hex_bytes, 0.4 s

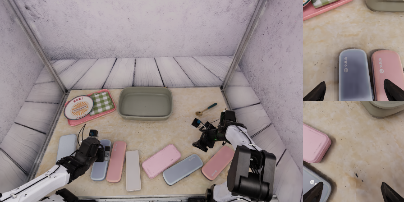R 234 790 422, -50 80 33, 51 -4 86, 90. L -276 808 370, 2 73 68, 100 0 -3, 90. Camera 890, -1 76 65, 100 1 0

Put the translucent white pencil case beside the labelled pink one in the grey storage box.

7B96CC7F399D6955300008068018017FB81380D000
